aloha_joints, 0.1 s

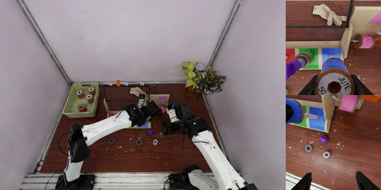R joints 18 60 59 -60 -9 8, 230 -205 199, 40 27 -88, 24 -95 -18, 74. L joints -59 117 110 -59 -33 -52, 321 -64 199, 65 -3 -76, -2 -100 3, 54. Camera -112 -68 900, 63 0 -77, -1 -100 -1
[-1.033, 2.045, 1.926, -1.025, -0.576, -0.907, 0.58, 0.322, 1.043, 1.029, -1.052, -0.155, 0.141, 0.80]

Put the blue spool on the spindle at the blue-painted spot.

[-1.033, 2.056, 1.922, -1.051, -0.589, -0.913, 0.15, 0.351, 0.982, 0.946, -0.938, -0.048, 0.068, 0.80]
